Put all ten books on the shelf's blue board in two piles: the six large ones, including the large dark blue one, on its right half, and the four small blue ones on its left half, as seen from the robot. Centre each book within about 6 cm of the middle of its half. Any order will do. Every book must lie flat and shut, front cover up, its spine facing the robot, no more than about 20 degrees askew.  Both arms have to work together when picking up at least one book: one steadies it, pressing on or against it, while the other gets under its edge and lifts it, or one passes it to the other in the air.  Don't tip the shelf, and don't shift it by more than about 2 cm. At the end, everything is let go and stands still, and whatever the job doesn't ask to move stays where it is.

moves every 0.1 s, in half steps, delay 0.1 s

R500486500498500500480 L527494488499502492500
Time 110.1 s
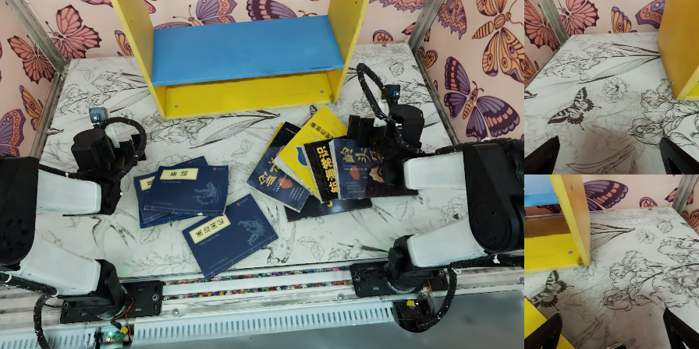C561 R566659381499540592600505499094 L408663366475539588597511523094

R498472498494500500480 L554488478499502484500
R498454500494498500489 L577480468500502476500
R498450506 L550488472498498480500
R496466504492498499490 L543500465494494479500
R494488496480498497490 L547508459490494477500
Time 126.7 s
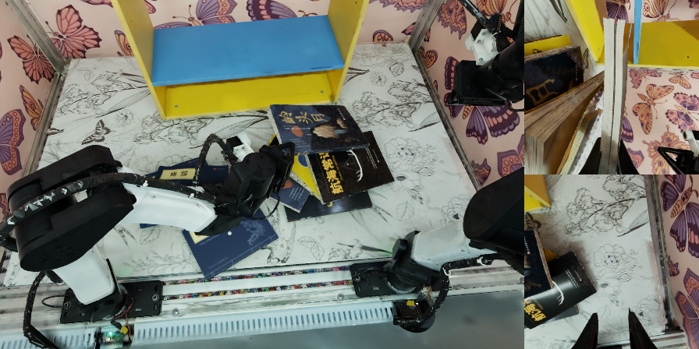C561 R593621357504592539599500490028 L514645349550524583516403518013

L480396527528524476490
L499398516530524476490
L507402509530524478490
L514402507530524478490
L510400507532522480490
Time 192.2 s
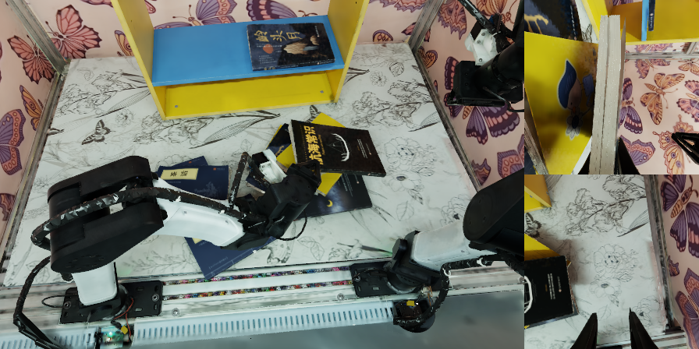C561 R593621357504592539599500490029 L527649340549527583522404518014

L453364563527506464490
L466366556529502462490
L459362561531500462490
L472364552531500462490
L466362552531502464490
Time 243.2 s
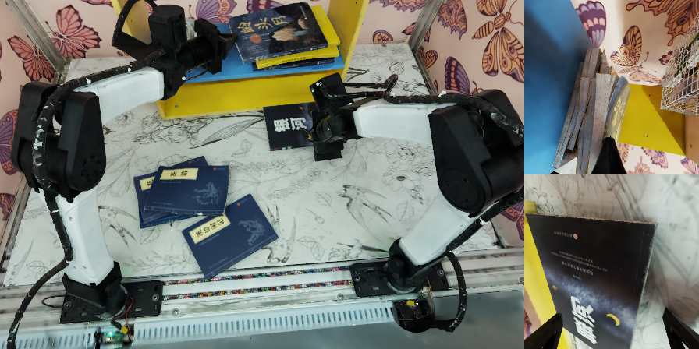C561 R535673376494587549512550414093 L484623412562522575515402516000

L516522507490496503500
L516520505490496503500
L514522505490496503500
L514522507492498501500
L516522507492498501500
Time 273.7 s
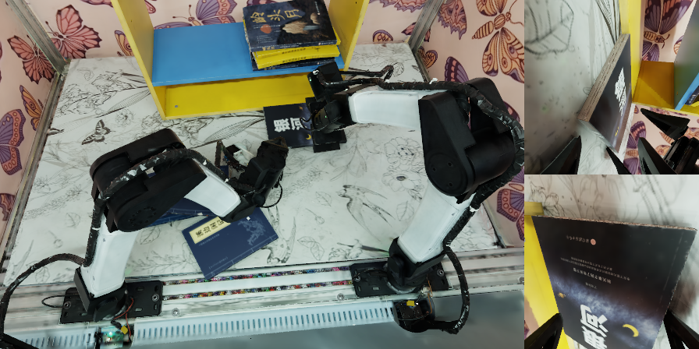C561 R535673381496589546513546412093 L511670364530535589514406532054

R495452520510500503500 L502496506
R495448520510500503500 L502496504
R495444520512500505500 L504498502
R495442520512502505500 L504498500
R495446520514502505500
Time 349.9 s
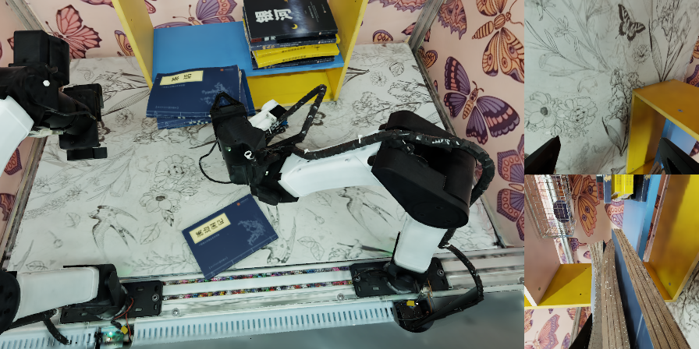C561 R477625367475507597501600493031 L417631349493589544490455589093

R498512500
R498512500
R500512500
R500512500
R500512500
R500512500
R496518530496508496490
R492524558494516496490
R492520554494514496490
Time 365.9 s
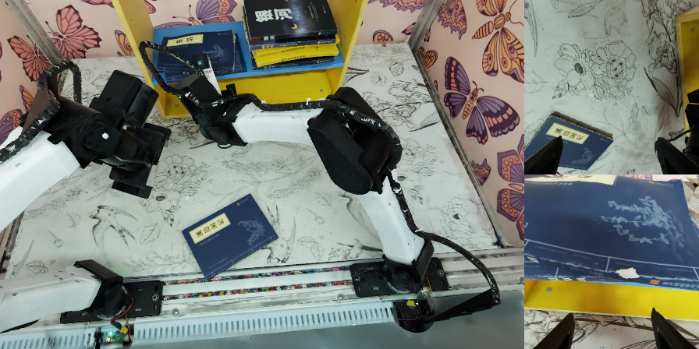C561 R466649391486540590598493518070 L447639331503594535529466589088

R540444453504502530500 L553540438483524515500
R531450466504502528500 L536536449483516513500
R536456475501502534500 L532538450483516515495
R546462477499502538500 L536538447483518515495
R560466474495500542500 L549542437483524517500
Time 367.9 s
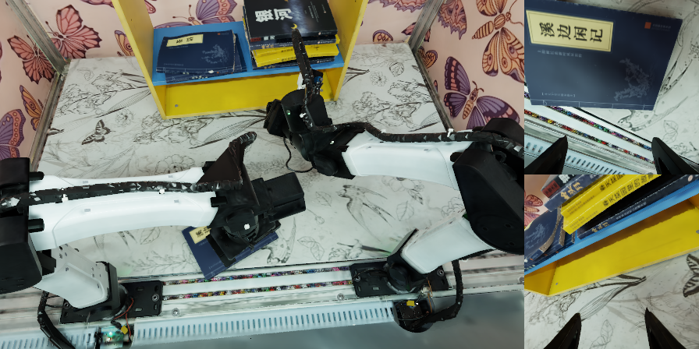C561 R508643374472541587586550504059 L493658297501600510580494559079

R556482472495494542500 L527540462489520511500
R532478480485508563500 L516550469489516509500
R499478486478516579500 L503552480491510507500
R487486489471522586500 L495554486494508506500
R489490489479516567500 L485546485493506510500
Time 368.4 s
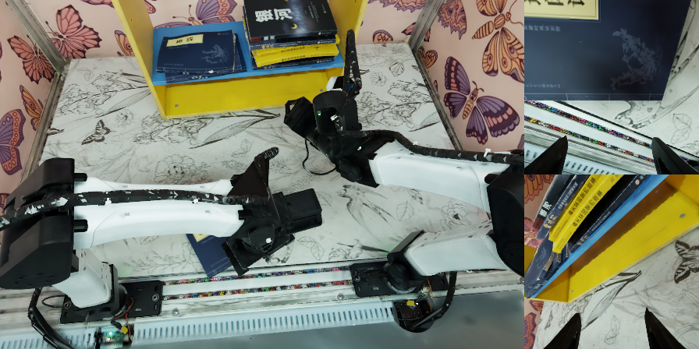C561 R517642372469541586569572491059 L499665294501600507584495554079

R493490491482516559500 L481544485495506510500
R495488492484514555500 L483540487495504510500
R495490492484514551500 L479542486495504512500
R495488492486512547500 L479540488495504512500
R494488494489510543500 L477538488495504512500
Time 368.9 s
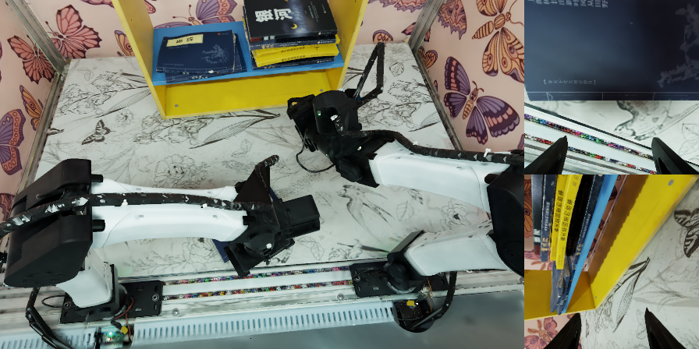C561 R517642372468542585539587472059 L499671294502600507584495554079

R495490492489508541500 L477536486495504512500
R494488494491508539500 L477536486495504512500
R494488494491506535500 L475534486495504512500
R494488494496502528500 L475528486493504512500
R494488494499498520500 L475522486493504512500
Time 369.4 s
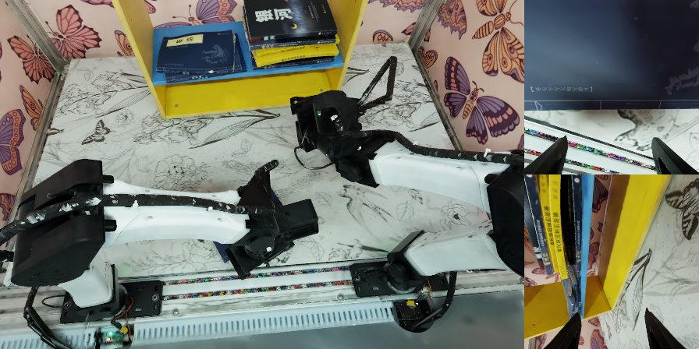C561 R517642372468543585521590462059 L499674294502600507584494553079

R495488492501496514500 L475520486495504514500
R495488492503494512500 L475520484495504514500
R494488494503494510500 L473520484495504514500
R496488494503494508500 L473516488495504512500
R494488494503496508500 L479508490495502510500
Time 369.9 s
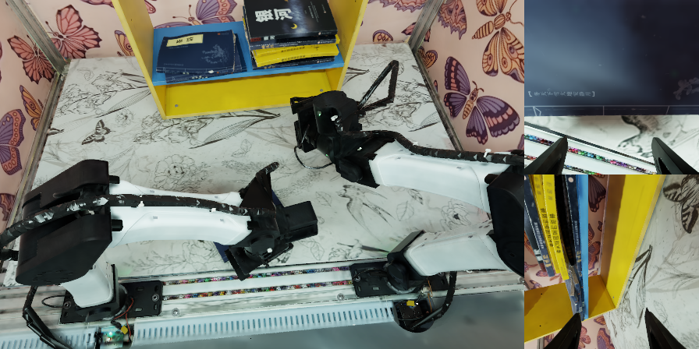C561 R517642372467542584518591461059 L498676294500600506585496553079

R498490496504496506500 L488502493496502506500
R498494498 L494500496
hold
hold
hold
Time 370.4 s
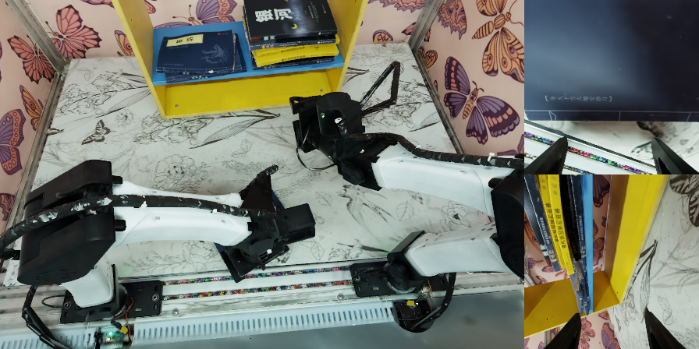C561 R516640371463540584516592463059 L496677293497600504585501552079

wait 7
L513498513
L522498524502502498500
L530498532502504500510
L527500538502504500510
L505500544500502502506
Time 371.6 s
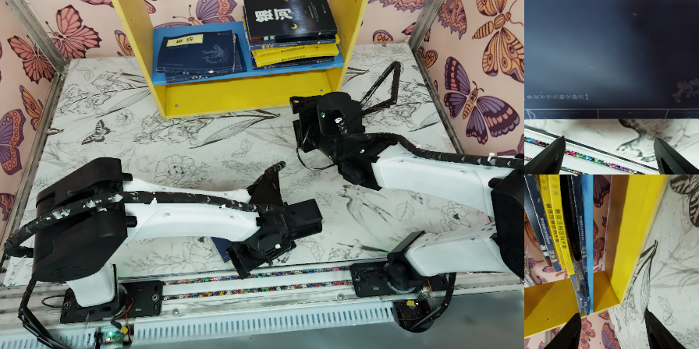C561 R516640371464540584515592463059 L500677295498600504586500551086

L484500547
L470500550
L470500550
L464500557502506500500
L457500567502506500500
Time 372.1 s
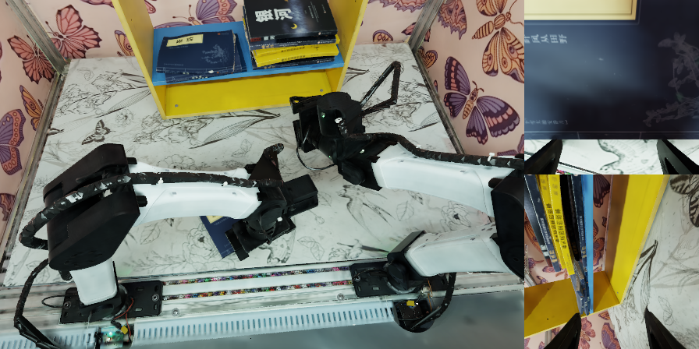C561 R516640371464540584515592463059 L498677306497600504586500551089

L450500574502508500500
L450498576502510500500
L452498577502514500500
L454498577504516500500
L454498577504518500500
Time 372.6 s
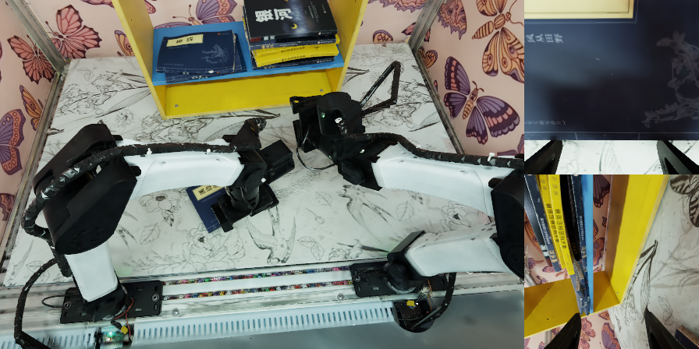C561 R516640371464540584515592463059 L488677321497600503587501549089

L456498579504518500500
L458498583504520500500
L456500583504520500500
L456500581504524500500
L454500581504526500500
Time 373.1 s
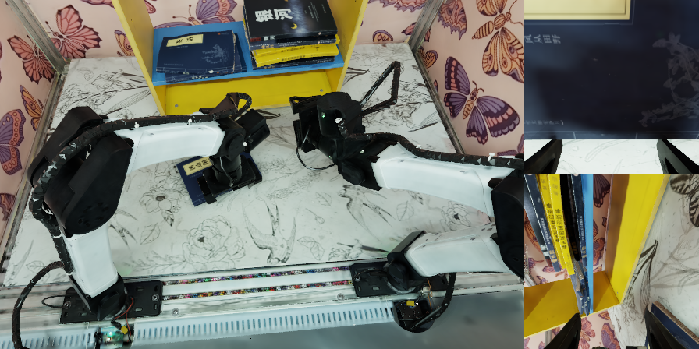C561 R516640371464540584516592463059 L480677335498600503590500543089

L456500581502528500500
L456500583502528500500
L458498581502530502500
L460498577504532502500
L463498569504532500500
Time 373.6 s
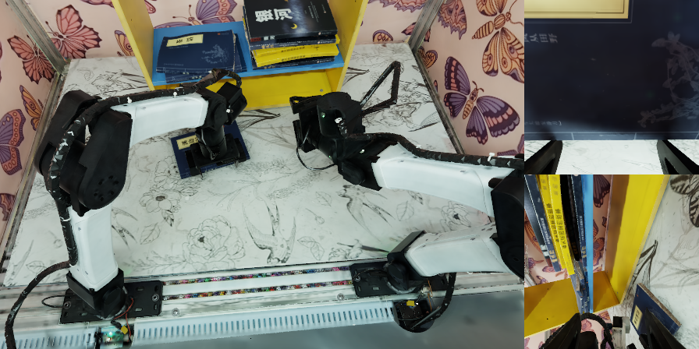C561 R516640371464540584516592463059 L471677352499600503596500530089

L465498564502532500500
L472500558502528500500
L478502554502522500500
L487502537502516500500
L492500521504510500500
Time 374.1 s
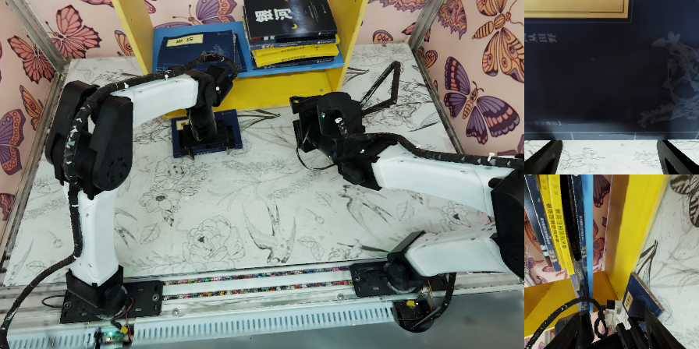C561 R516640371464540584516592463059 L466677361500600502599500516089

L497500520506504500500
L497500518508502501500
L493482510524502502500
L488466501540502505500
L467458512556502506500
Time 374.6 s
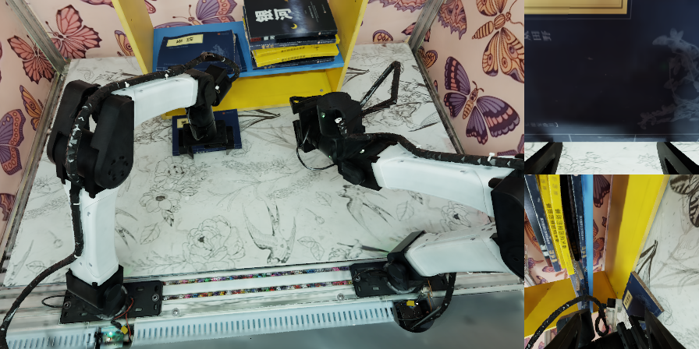C561 R516640371464540584516592463059 L464678360499600505599500513089

L453450537564500507500
L445454564570500505505
L440460576572502505505
R474512494502504500500 L455468565557470494500
R447524486504508500500 L478466556544442481500
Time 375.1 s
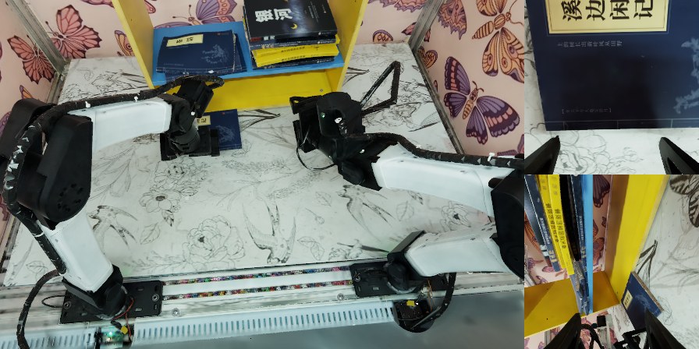C561 R516640371464540584516592463059 L455674361496595531599501512093

R431530483504512500500 L498466548534426468500
R427526486508518505500 L500472532527412462500
R434510497511524509500 L498476524523404458500
R432496503515526513500 L499478518521404457500
R427488505517528517500 L497478516521400455500
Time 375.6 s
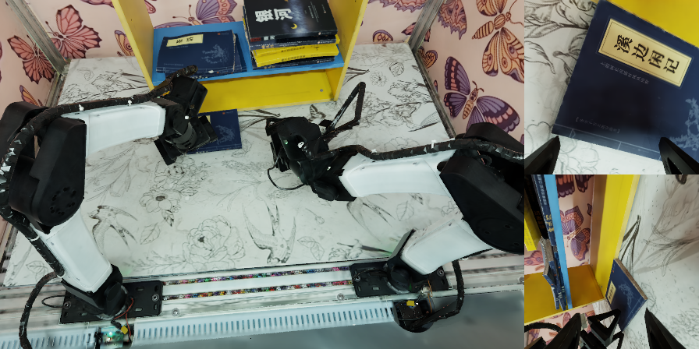C561 R501653364468544584521590462059 L453673366494592540580481556093

R426490502517528517500 L497478516520398453500
R430494501515528515500 L497480514519400455500
R430500499513526515500 L497480512520400453500
R430504497513526513500 L497480512518398453500
R434508495511526513500 L497480512517402455500
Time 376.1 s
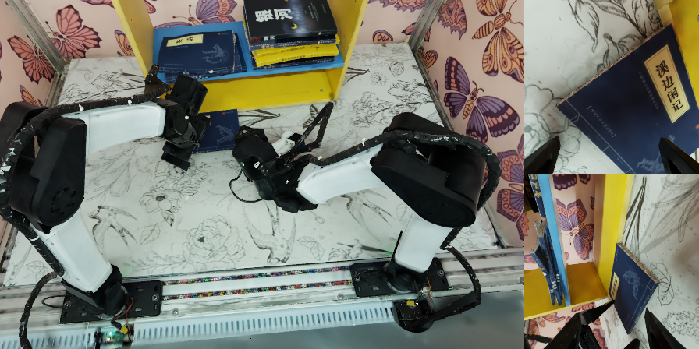C561 R487656362473538589516592465059 L453672367493591540536465587093

R442518496511524511495 L497484516517428467500
R456522499509522511495 L496486522514454479500
R466524499507520509500 L496488524513474489500
R478514500507516509500 L494490524512484495500
R484510503505512508500 L494492524510490497500
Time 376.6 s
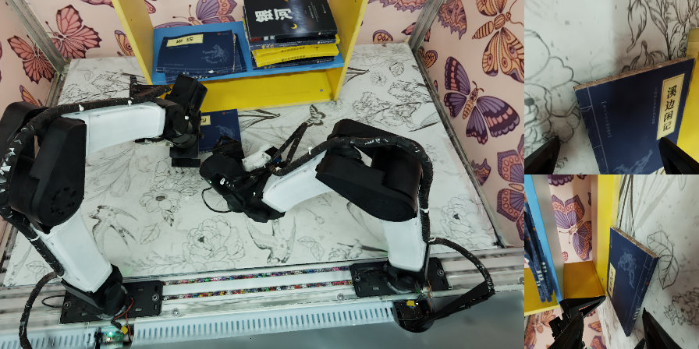C561 R476662361480534592511594467054 L453672368493591540500460592093

R492510505506510506500 L494492522510492499500
R491514507506510506500 L497494520510494499500
R492516505506508504500 L497492520510494499500
R492514505504508504500 L497492520510494499500
R494512506504508504500 L497494518510494499500
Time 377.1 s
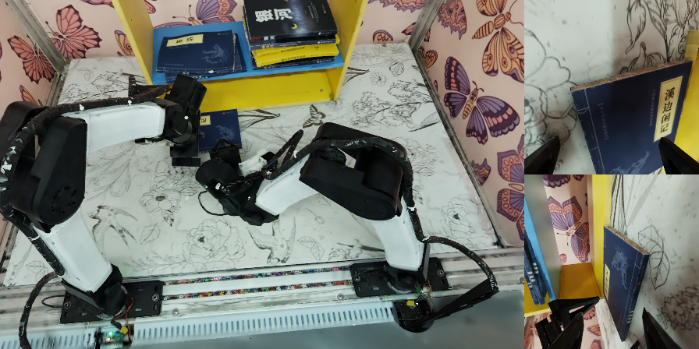C561 R475666361481533592510594468054 L453672369493591541498459591093

R492510505504508506500 L497496518508494499500
R494510506504508506500 L495496516508494501500
R496506506504506504500 L495500510
R496500504504506504500 L498498506
R498498504504506504500 L498498506
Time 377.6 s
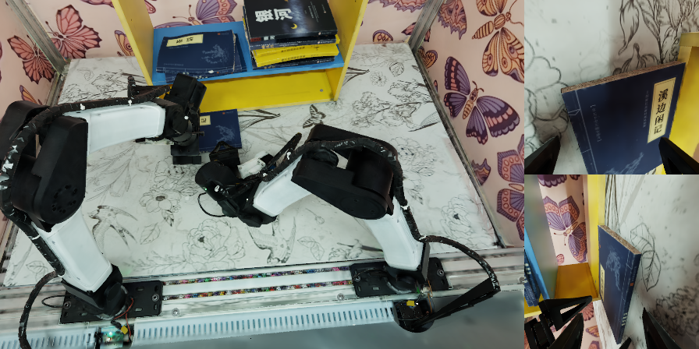C561 R474668362481533592509594468054 L452672370492590543496457590093

R498500504504506502500
R498500504504506502500
R498500504504506502500
hold
hold
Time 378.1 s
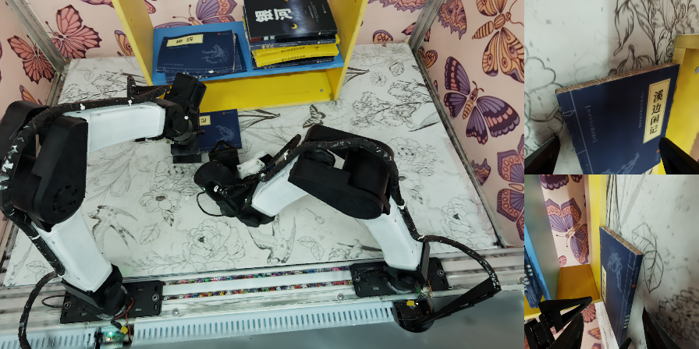C561 R474668363483532593507595469054 L452671371492589544495455589093

hold
hold
R498502496
hold
hold
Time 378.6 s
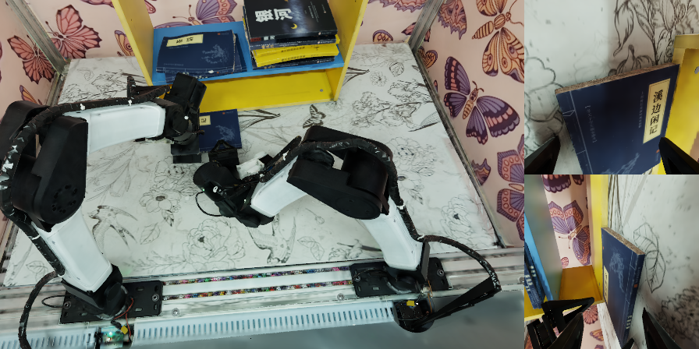C561 R474668363484531594506595470054 L452671371492589544495455589093

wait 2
L486502497498498498500
L472502496498496496500
L462502495498494496500
L458498493500494494500
R490504503 L471498492
R477504508 L485500491
R469504512 L496500500
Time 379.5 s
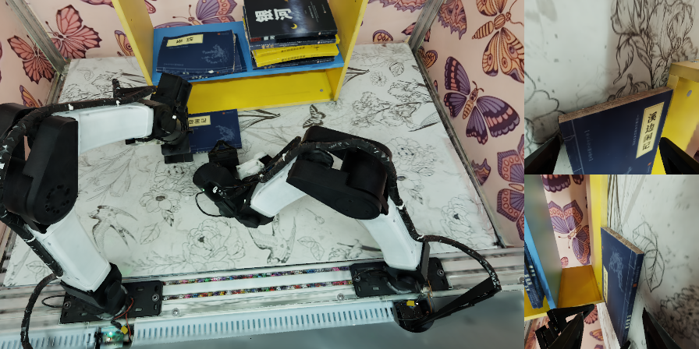C561 R473668363484531594506595470054 L445672372491589545489454588093

R471502512 L498500506
R479504508 L497498510
R488506505 L497498510
R490506503 L499498514
R488506505 L501498516
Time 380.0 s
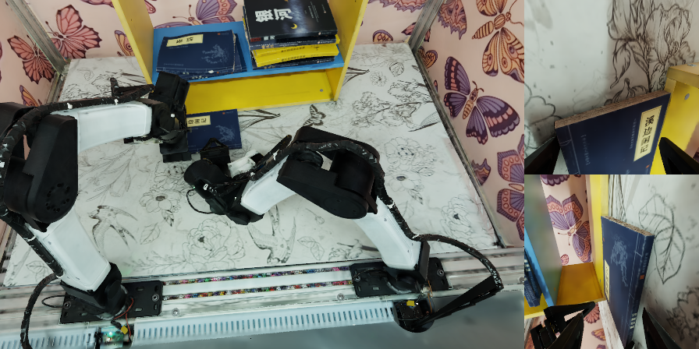C561 R468669365483530594505595470054 L444672373491589545489455588093

R483504507 L501498518
R483506507 L500498522
R490506503 L500498522
R496504502 L501496520
L501496520
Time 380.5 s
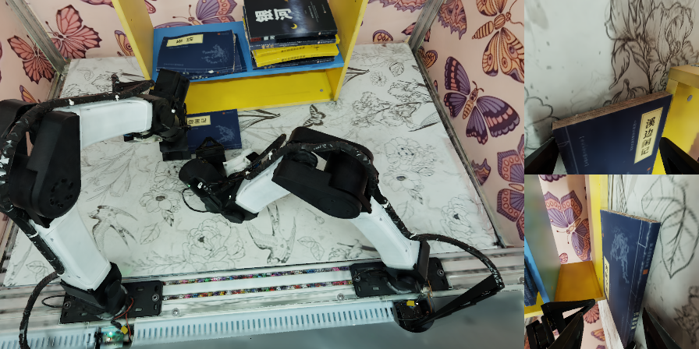C561 R466669366483530594505595470054 L444672373492590542489457590093

L501496520
L501496520
L501496520
L501496520
L501496520
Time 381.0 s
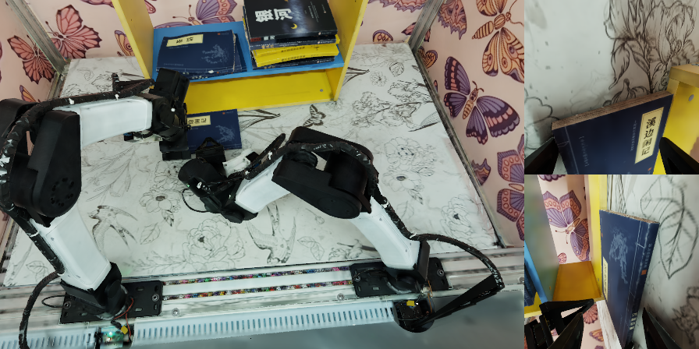C561 R466669366484531594506595470054 L445672373492591541490458590093

L501496520506500500500
L501496520506500500500
L501494520506500500500
L501494520508500499500
L501494520508500499500
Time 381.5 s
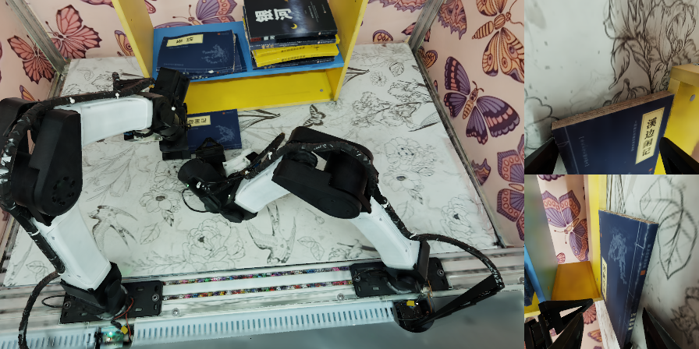C561 R466670366484531594507595470054 L445672373492591540490459591093

L501494520508500499500
L498488522508500499500
L498482524508500499500
L500476524508500501500
L498468524510500501500
L498460526510500501500
L498452526512498499500
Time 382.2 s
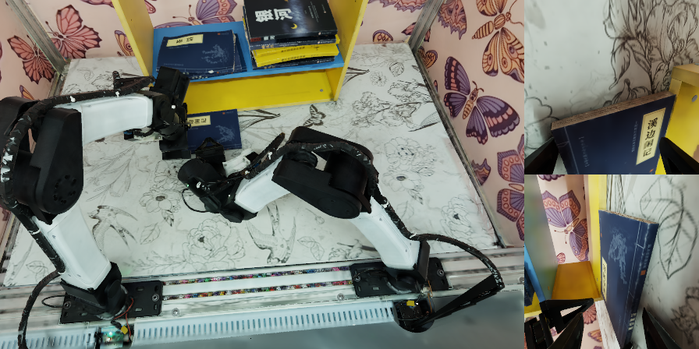C561 R466670366484531594507595470054 L445672373492592539491460591093

L500446526512498499500
L500442528512498499500
L500444528514498499500
L500450528514498499500
L500454528516498499500
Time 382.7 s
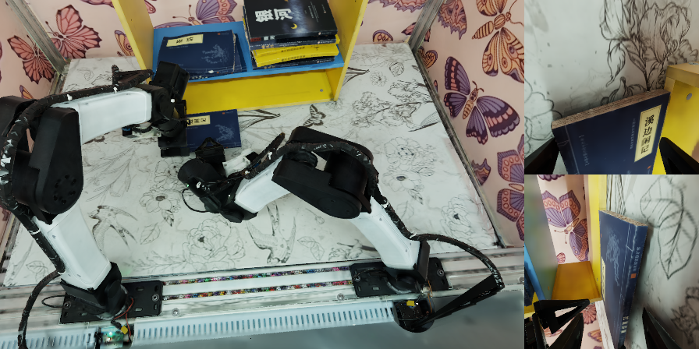C561 R466670366484531594507595470054 L444670373492593537491462592094

L500456528516498497500
L500456528516498497500
L500456528516498497500
L500458526516498497500
L500460526516498497500
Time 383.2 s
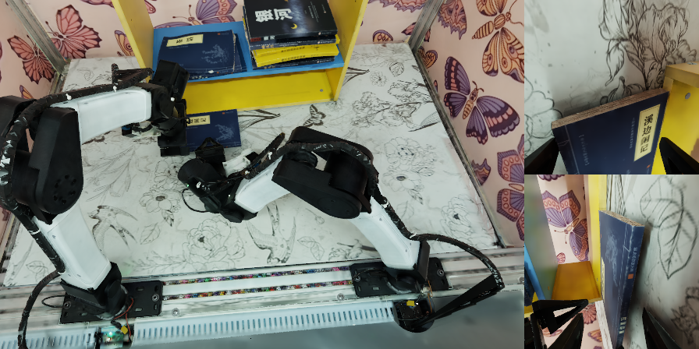C561 R466670366484531594507595470054 L444669373492593537491462592094

L500466526516498499500
L500474524514498499500
L500484524512500499500
L500488524510500499500
L500488524510500499500
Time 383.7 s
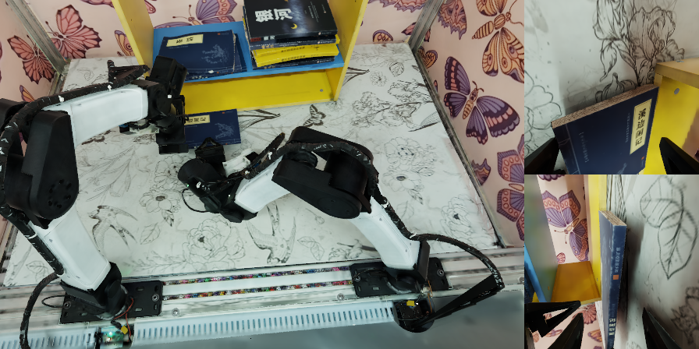C561 R466670366484531594507595470054 L444666374492592539491461591094

L502488522510500499500
L502488522510500501500
L500490522510500499500
L500490522510498499500
L502490522510498499500
L500490522510498501500
L500490522510498499500
L500490522510498499500
R495502518 L502490522510498501500
R491504533 L500490522510498499500
R489506545 L500490522510498499500
R496520552 L500490522510498501500
R501530534496500494500 L502490522510500501500
R503530516496498494500 L500490522510500499500
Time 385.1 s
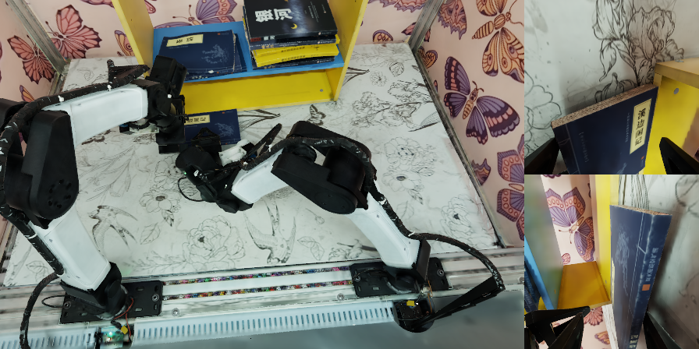C561 R463667373483529594504596471054 L444666374492592539491461592094

R502530502496498494460 L490486501510498499500
R502532500496498494460 L479482482510498501500
R504520498496500496465 L456476467510498501500
R504504494494502500485 L438490447
R507508492492500495490 L448516438488502503500
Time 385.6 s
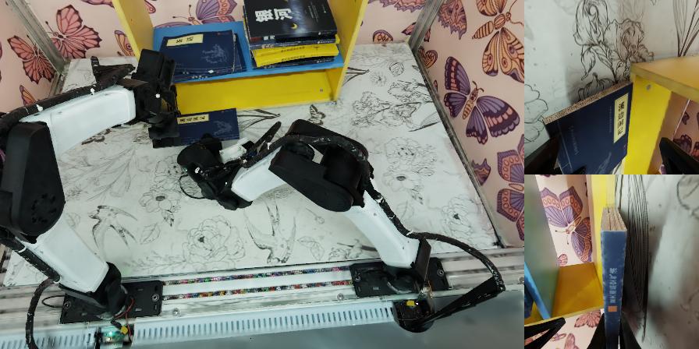C561 R463668373483530594504595470010 L440656377493585552487448584094

R509504491492502495490 L457540409470508504500
R511498491490502493490 L465556399462512503500
R511494489490502493490 L464560391458512501500
R509496489492500493490 L484566398456514499500
R509498491494500494490 L496572399454516497500
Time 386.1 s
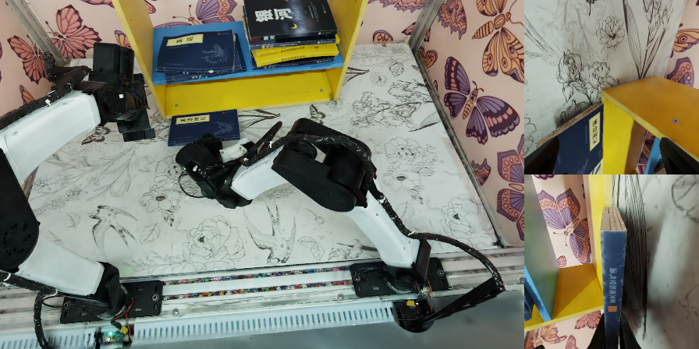C561 R463668373483533593503594467010 L425645375487579561485438577094

R507500490496500496490 L503578400452516496500
R507500490496500496490 L502580398452514494500
R505500490496500496490 L503576402454514495500
R505500490496500494490 L509578404454514493500
R505502492496500494490 L513582407452514492500
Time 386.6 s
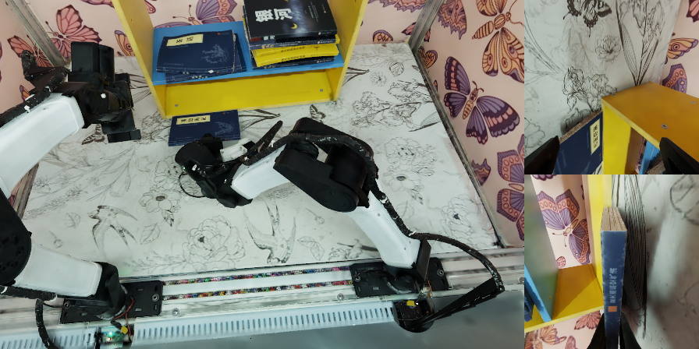C561 R464668373484534593503594466010 L420643372487579560487438578094

R504502494 L517582409453514490500
R504504496 L519582409453512490500
R502504498 L519580409455512491500
R502506498 L523580413457512491500
R502506498 L526582416457512491500
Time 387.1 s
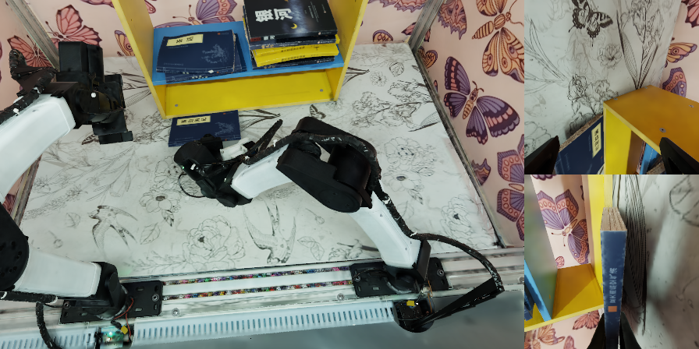C561 R464667372484535592504594465010 L417642370486579560488439578094

R502506498 L530586418455512491500
R502504498 L532588420455512489500
R502506498 L532588420455512489500
R502504500 L532588420455512489500
R502504500 L528578426459510491500
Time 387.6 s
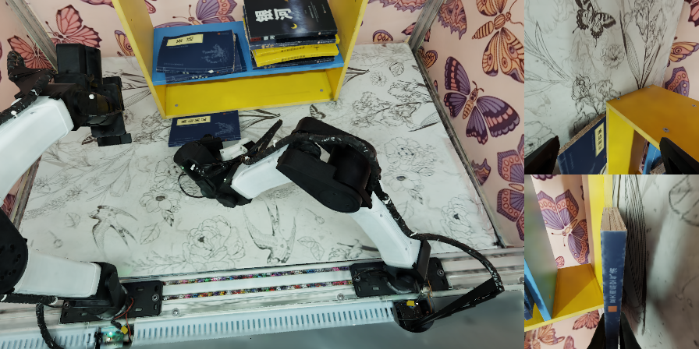C561 R464667372484535592504594465010 L417644368488581558489441580094

R502504500 L522558442466508493500
R502504500 L513542455474504496500
R502504500 L509530467480502499500
R502504500 L504522474484500501500
R502504500 L501514484490500501500
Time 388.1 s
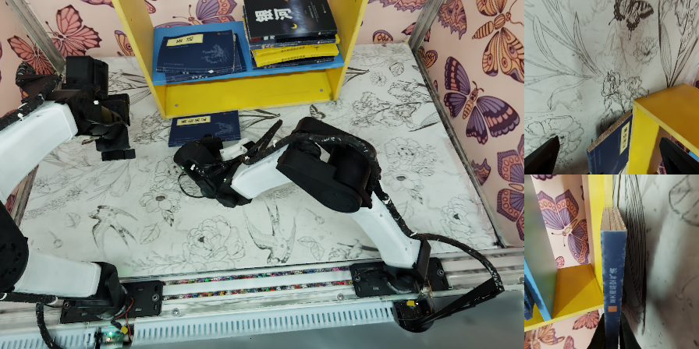C561 R464667372484535592504594465010 L420651361493588547489453587094

R502504500 L499506492
R502504500
R502504500
R502504500
R502504500 L498498502
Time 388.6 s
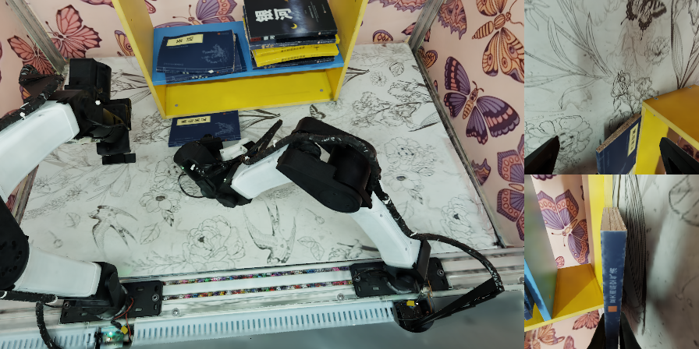C561 R464667372484535592504594465010 L420653360493590543490456589094

R502504500 L498498502
R502504500 L498498502
R502504500 L498498502
R502504500 L498498502
R502504500 L498498502
R502504500 L498498502
R504476478512498501490 L485470485
R507450458522498502490 L474440468
R510422443532498504490 L465414453
R504396442537500509490 L460398449
R502362468537502519490 L462398445
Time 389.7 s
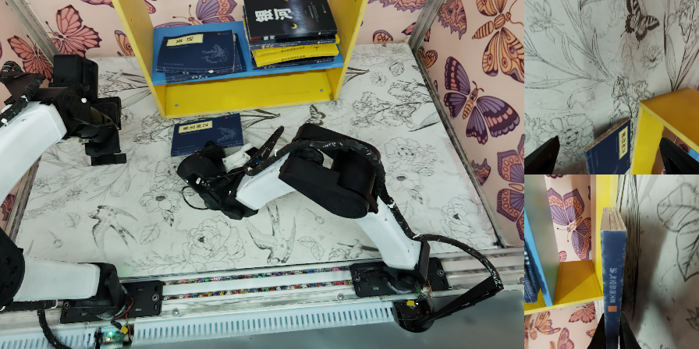C561 R466666363483529594515595473010 L415643355490589545488454588094

R505330492536506529490 L466406439496506498500
R503342510529508536490 L483440453494508496500
R507342519523510538490 L498468468494508496500
R510360521518508533490 L507492481494508496500
R512368521516508531490 L507494490496506496500
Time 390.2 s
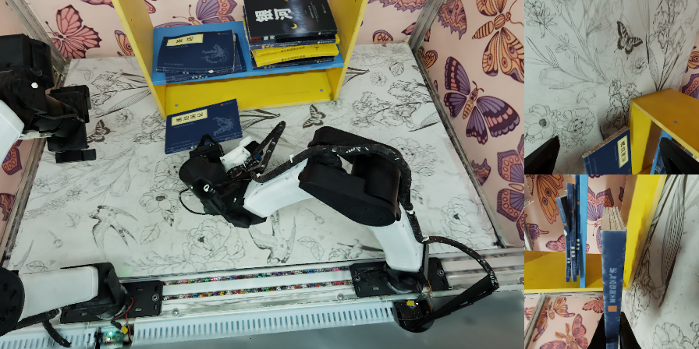C561 R466650360481518596516598484010 L410632348490589545488454588094

R511384519514506529490 L504490496500506496500
R508392521512506529490 L504488498
R506400521512506529490 L502488500
R505400518512506529490 L502490502
R503396518512506533490 L500492502
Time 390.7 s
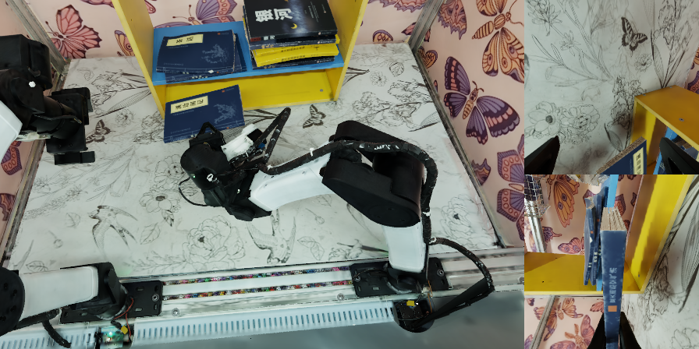C561 R468641361482516597516598487010 L411632347493590543490456589094

R501396518511504535490 L500494502
R501398518511504535490 L500496502
R501402516511504535490 L500498500
R499404516512504533490
R499402516511504535490
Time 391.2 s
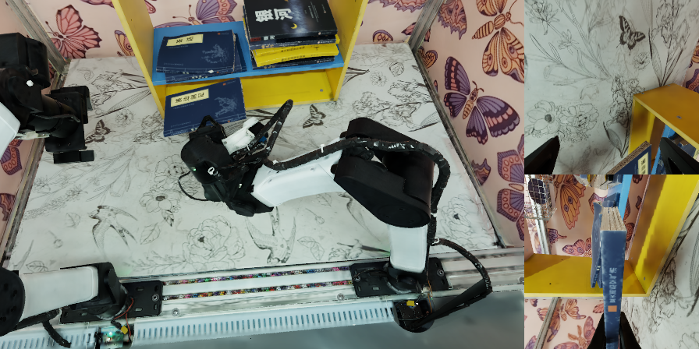C561 R469636362482515597517598488010 L411631347494589544490455589094

R499404516511504535490
R499408514511504535490
R499414514511504535490
R499418514511504535490
R499418514511504535490
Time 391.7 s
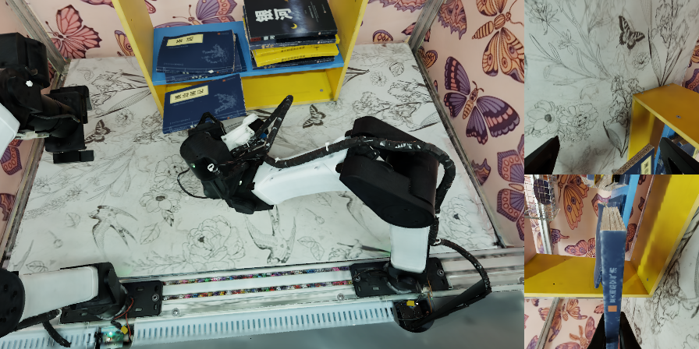C561 R469634362482515597517598488010 L411631347494589544490455589094

R499418514511504537490
R499424512509502535490
R500440506508502531490
R498464502506500523490
R496486500503500514490
